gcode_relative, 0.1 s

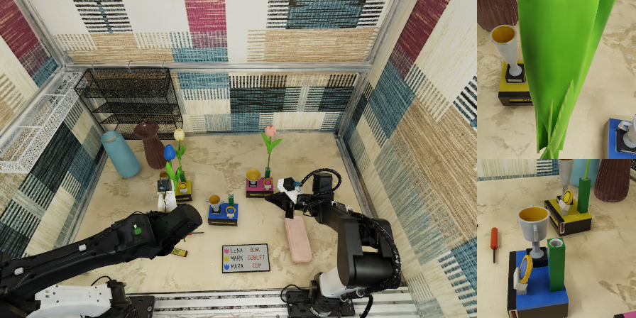R 295 -167 154, 26 95 -18, 97 -26 0, 0. L 237 126 229, 82 6 -56, 9 -100 1, 4. Camera -116 -60 887, 62 -1 -78, -3 -100 -1

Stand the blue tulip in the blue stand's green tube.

T2 G91 G1 X5.2 Y-13.6 Z6.4 A0.1 B-2.1 C-0.2 S0.0
